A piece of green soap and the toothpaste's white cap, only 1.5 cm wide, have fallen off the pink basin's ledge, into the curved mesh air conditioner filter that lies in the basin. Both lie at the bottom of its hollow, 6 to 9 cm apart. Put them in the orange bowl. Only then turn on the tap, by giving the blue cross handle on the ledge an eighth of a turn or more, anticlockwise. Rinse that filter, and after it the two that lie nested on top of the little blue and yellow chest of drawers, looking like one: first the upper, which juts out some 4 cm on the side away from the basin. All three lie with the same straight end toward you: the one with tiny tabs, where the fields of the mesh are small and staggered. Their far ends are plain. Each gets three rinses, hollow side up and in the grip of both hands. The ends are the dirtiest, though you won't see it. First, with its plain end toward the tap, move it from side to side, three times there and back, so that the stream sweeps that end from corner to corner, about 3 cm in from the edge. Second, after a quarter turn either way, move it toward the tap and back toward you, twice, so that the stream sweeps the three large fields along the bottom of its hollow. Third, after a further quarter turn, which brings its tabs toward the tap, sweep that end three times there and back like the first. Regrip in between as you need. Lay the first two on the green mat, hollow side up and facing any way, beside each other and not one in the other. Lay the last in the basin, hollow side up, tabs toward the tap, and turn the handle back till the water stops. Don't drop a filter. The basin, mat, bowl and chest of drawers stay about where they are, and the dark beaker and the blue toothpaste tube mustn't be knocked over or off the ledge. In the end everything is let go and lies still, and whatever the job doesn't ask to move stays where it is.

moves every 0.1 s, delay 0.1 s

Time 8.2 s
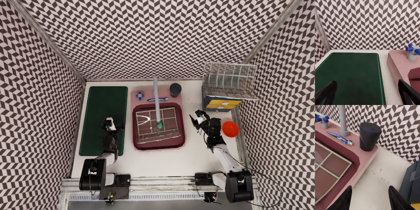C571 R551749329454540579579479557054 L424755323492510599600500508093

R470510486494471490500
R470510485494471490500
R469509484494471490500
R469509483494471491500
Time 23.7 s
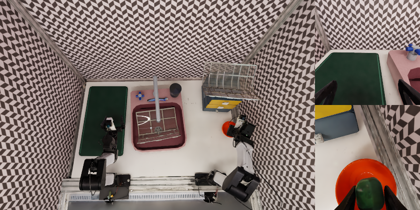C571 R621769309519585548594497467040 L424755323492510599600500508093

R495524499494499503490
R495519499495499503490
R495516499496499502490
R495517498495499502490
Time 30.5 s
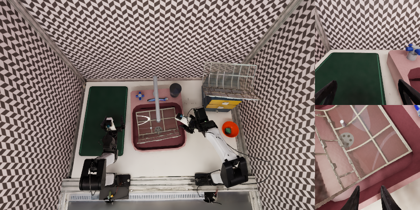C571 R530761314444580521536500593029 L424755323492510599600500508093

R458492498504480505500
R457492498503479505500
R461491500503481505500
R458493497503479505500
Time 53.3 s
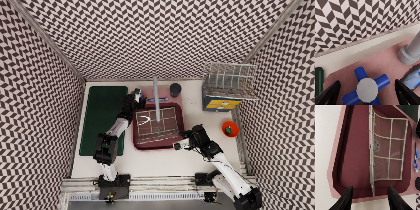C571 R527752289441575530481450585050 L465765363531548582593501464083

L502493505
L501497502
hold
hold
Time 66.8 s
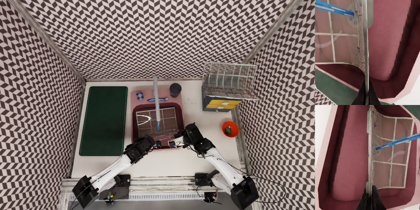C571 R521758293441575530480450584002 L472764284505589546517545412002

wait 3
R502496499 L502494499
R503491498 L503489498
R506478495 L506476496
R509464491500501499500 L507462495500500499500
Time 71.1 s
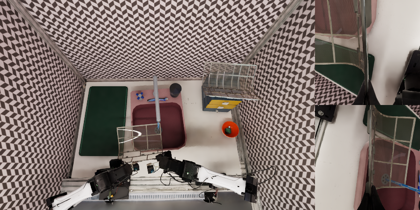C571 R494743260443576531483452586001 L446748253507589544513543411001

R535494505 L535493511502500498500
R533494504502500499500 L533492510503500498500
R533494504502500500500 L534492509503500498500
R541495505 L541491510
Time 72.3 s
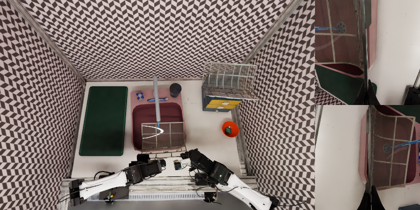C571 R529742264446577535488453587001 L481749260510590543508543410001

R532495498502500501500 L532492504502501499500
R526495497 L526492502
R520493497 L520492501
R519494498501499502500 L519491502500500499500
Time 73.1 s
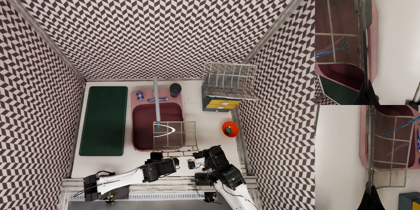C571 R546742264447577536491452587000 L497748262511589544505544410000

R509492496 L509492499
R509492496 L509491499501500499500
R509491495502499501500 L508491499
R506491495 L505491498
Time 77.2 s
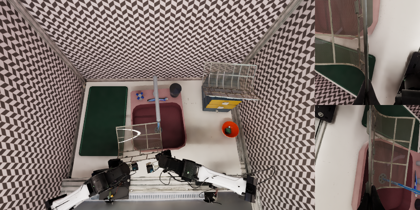C571 R492739261443576531481452585001 L444745253510588546516544412001

R546506505500504498500 L545504511499503500500
R536505503501503498500 L535503510
R534504503502502498500 L534502510
R534505505502502499500 L534502508501501500500
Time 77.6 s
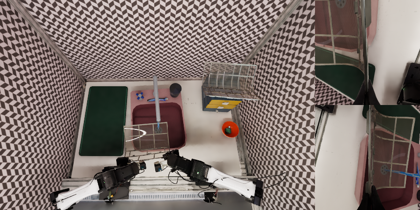C571 R504739262445577531483453587001 L455746255511589544513542410001

R543506505501502499500 L542502509
R534505503 L533503509
R533506502502502498500 L532503508501500500500
R533506503 L533503507501501500500
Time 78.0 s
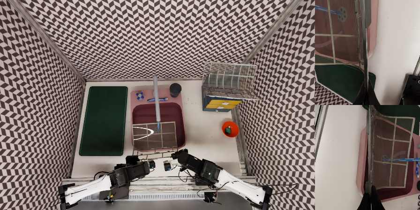C571 R515739263446578532485453587001 L467746257512589544511542410001

R540506503501502500500 L540502508501502500500
R532506502 L532502507
R531505501501501499500 L532503506
R532505501 L534502505500501500500
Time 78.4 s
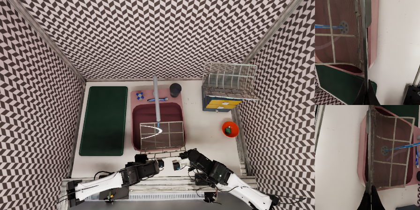C571 R527739263446577534487452587001 L478746259512589544509543410001

R541505501500502500500 L541502505500502501500
R531506499 L531504504
R530506498 L530504503
R532506499500501499500 L532504502499501500500
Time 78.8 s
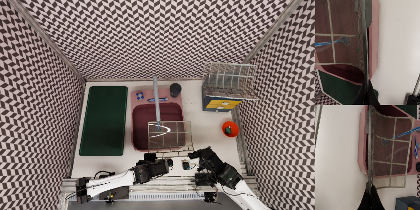C571 R539739264447577536489452587000 L490745261514589545507544410001

R539505499 L540503503
R529507497 L529505502
R499505496 L499505498
R472504498500496499500 L473506495499498501500
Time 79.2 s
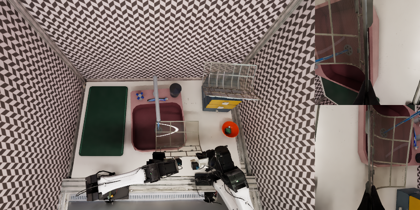C571 R549739264447576538492451587000 L500745262514588545506544410001

R458503500 L458505494
R468503503 L468504498
R467503504500501501500 L467504499500499500500
R465504503500500501500 L465505499500499500500
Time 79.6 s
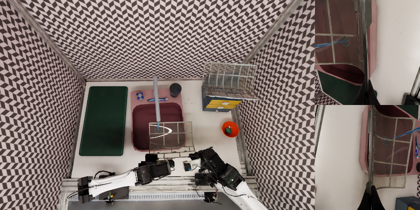C571 R539739263447577535487452587001 L490745260512589544507543410001

R457503502 L457505498500498500500
R467502503 L467503499
R468500502501501501500 L468502498
R467502501 L467503498500499500500
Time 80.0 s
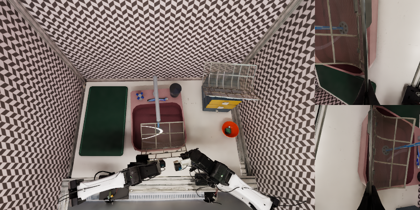C571 R526739263446577533485453587001 L478746258511589544510543410000

R459502500501500499500 L460504496
R468501501 L468503497
R468501500 L468503497500499500500
R469504498501501500500 L469504496501499500500
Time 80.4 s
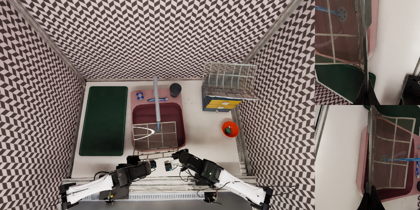C571 R515739263445577532484453587001 L466746257510589544511543410000

R460503497 L461504494
R470504498 L470504495
R470503498501500499500 L470503495500499500500
R469504497 L469504494
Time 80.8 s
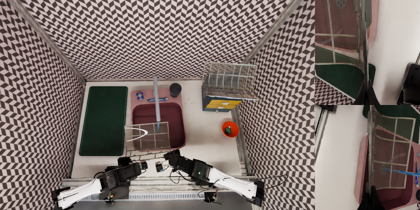C571 R503739262444577531482452586001 L455746255509589545513543411000

R460504496501500499500 L460505492500498500500
R470505496 L470505493
R500506499 L500505500499501501500
R529506503500503498500 L528504506
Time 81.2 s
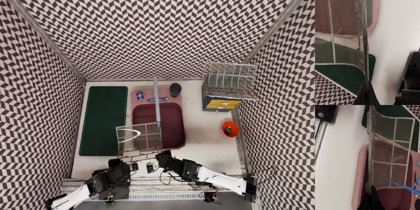C571 R492739261443576530481452585001 L444745253509588546516544412001

R545506505500504498500 L544504510499503500500
R537505503501503498500 L535503509
R535505504502503498500 L534503510
R534506505502503498500 L535502509501501500500
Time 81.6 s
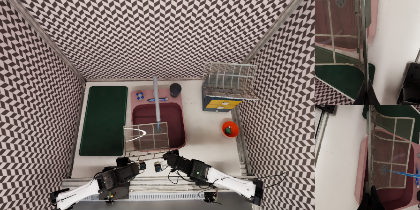C571 R503739262444577531483453587001 L455746255511589544513543410001

R542506505501503499500 L542502510501501500500
R534505503 L533502509
R533506503 L533503508501501500500
R533506504502502499500 L534503508
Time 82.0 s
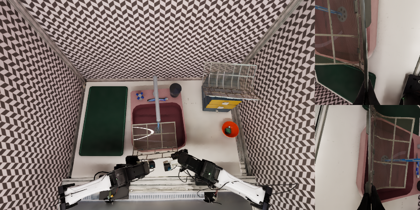C571 R515739262445577532485453587001 L467746257512589544511543410001

R540506503 L541502508501502501500
R532506502 L532502507
R532506501501501498500 L531504506
R532506502 L533503505500501500500
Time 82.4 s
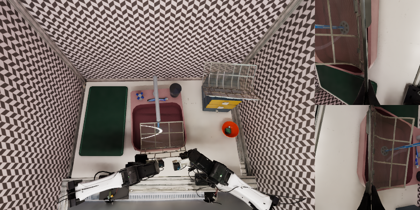C571 R527739263446577534487452587001 L478746259512589544509543410001

R541506501500502499500 L541503505
R531507499 L531504504
R531507498 L530505503500501500500
R532506500500501499500 L532504503
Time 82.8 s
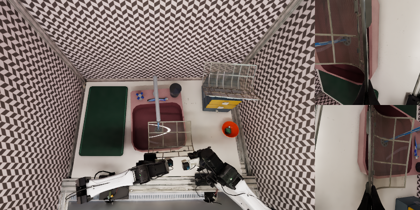C571 R538738264447577536489452587000 L490745261513589545507544410001

R540506500500501500500 L540504504499502500500
R530507497 L530504502
R501506496 L502506498499500501500
R477505497499496499500 L478505495
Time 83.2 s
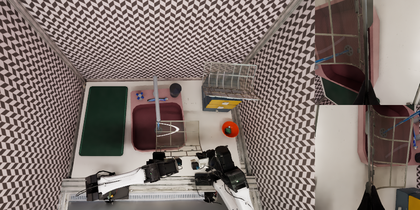C571 R549739264447576538492451587000 L501745262514588545506545411001

R470504500 L469505494498498501500
R478504502 L478505498
R482505503 L481505500
R484505503 L484505500
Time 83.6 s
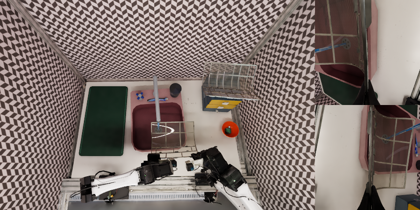C571 R542738263447577536488451587001 L493745260513589544507544410001

R484505503 L483506500499499500500
R485505504500501500500 L484505501
R487505504 L487505501
R489505503 L488505501
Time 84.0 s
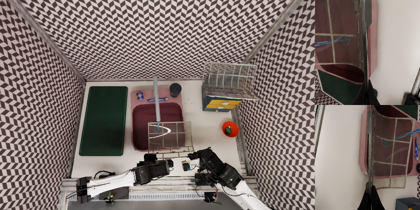C571 R537739263446577535488452587001 L489745260512589544507544410001

R489505503 L489505501
R489504503 L489505501
R491504503 L490505501
R494504502 L493505501
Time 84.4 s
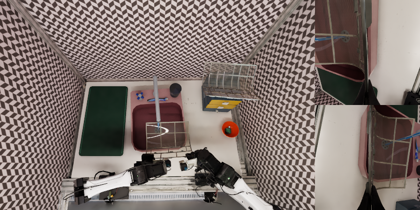C571 R534739263446577535488452587001 L486745260512589544508544410001

R497504502 L496504501
R498504502 L498504501
R499504502 L498504501
R499504502 L498504501
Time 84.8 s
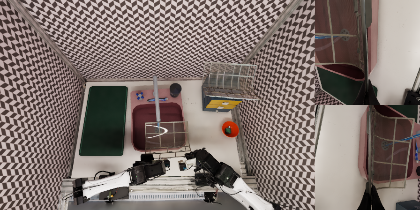C571 R533739263446577535488452587001 L485745260512589544508543410001

R499504502 L499504501
R500504502 L499504501
R500504502 L500504500
R501503502 L500503500
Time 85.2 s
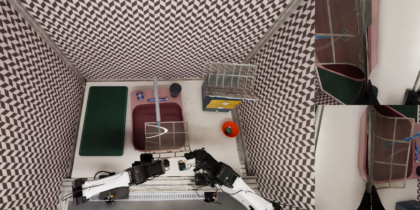C571 R533739263446577535488452587001 L484746260512589544508544410001

R501502501
hold
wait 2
R501500500500499500540
R501500500500499500540
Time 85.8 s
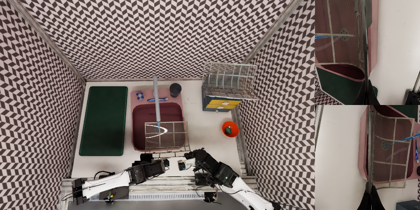C571 R533740263447577536488452587008 L484747260512589544508543410001

R500500500500499500536
R500500499499499501512
R500500499499500501507
hold
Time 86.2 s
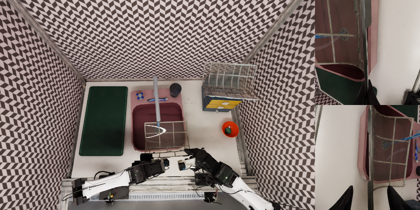C571 R533740264447577536488451586050 L484747260512589544509543410001

R499500498
hold
R509496498
R519491498
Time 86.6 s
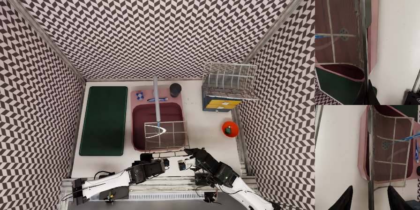C571 R533740264446577535488452587051 L484747260512589544509543410001

R531489499497500500500
R537486496495499501500
R527491495488498505500 L498500500501501501500
R514500493482496508500 L497500499502502501500
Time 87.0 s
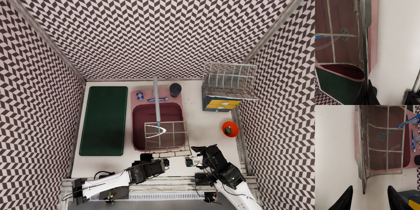C571 R544737267448576539497453588051 L484747260512589544509543410001

R503507491476494510500 L493501498504505502500
R498508493475495513500 L489500497505509502500
R498503495476497514500 L486498497508512503500
R498501496477499515500 L485497498509514503500
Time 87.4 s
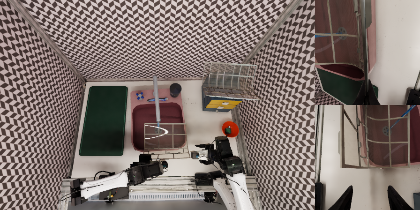C571 R549741269443579523503474596051 L481748259513589544502544410001

R494499496477500515500 L485497499511516504500
R489499495476501515500 L485498499511517504500
R484499495476503515500 L485497500511517504500
R482497496476504515500 L486497500511517504500
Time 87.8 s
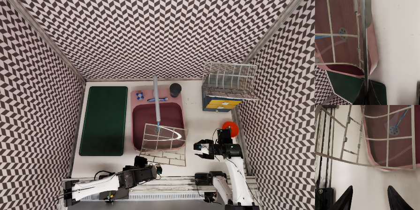C571 R548745272434575507508498600051 L476748257517586549487551415001

R481498498474506515500 L488497502511517505500
R481499499472507514500 L490498503511517505500
R482500498471507514500 L492498505511517505500
R483501498472507514500 L493499506511518505500
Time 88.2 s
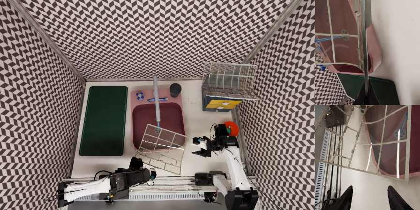C571 R544747273425566495511521597051 L471748257523582553471557423001

R489504498471508514500 L495498506511518504500
R495508497471508514500 L496499507511518504500
R499511495470508514500 L496498508511517504500
R502511493470507514500 L497498508511517504500
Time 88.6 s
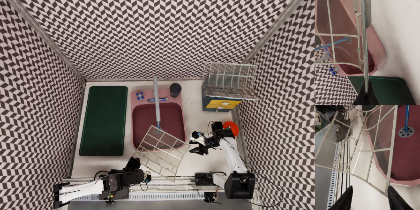C571 R542752275417554485514545588051 L467749258529578556455562436001

R500503491477505511500 L501497506508513503500
R498501491480504510500 L503497504506512502500
R496499491482504509500 L505497503505511501500
R496501491480504509500 L504499502504510501500
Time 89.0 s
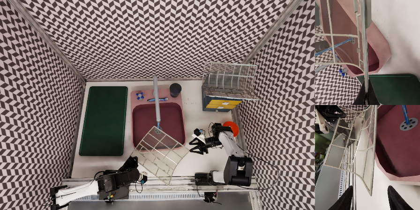C571 R543757276412544481514561578051 L465749259533574558446566448001

R494500491483503507500 L505498502503508500500
R492496491487502506500 L506497501502505499500
R490494491490502504500 L507497501501504498500
R489496492490501503500 L506497501501503498500
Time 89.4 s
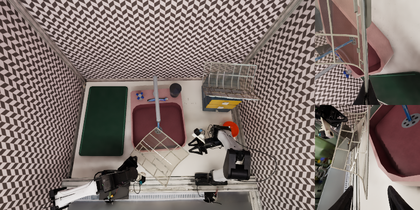C571 R542759275409537480512568572051 L465749260535573558440565454001

R490497493491501503500 L506497501501503497500
R493495495492501502500 L504498501500501497500
R496495495492502502500 L503498500
R497494495492502501500 L502499500
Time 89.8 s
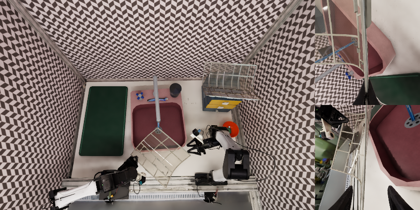C571 R540760274409536479511570571051 L466748260538572558440567456001

R497494494492501501500
R498494494493501501500
R498494494494500501500
R499495495494500501500
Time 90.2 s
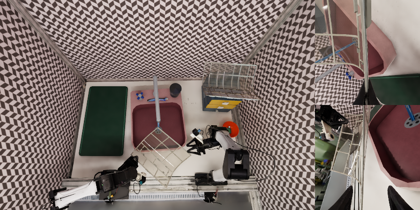C571 R540759274409535479511571569051 L466748260538572558441567456001

R499496496495500501500
R499498497
R500499499
hold
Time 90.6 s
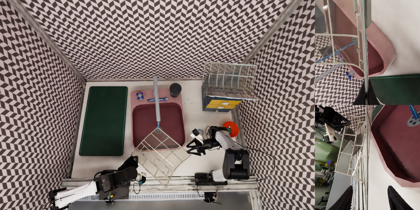C571 R539758273408533478511574566051 L466748260538572558441567456001

hold
hold
R500502501
hold
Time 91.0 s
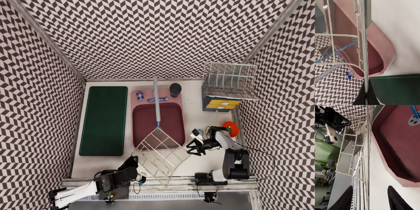C571 R539758273408533478511575565051 L466748260538572558441567456001

hold
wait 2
R488502500
R476502499501498499500
R472504498
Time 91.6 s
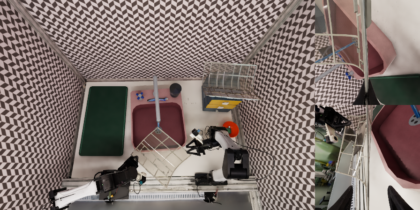C571 R538759272409533476510575565051 L466748260538572558441567455001

R475503500
R486502505502504500500
R493501507502505501500
R496499508502504501500
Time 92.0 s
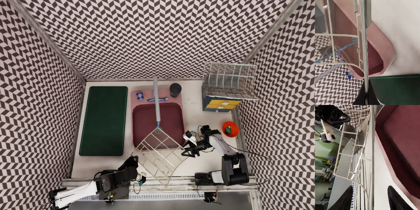C571 R531760270410534473509575565051 L466748260538572558441567455001

R498498506502503501500
R498497504502502501460
R499496503503501501460
R499497502502501501467
